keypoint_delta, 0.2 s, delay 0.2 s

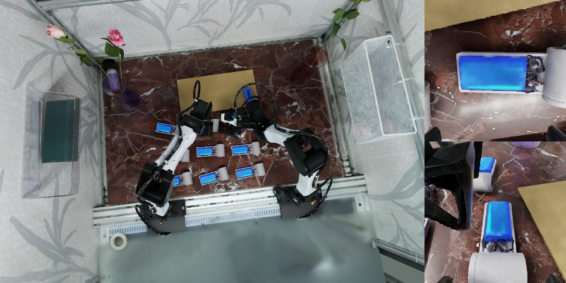R 38 1047 252, -91 40 5, 6 2 100, 75. L -65 1031 221, 1 99 15, 100 0 -5, 86. Camera 1103, 0 99 16, 100 0 0

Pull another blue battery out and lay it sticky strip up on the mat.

R491511497499502500503500509 L500518528506501498497501502
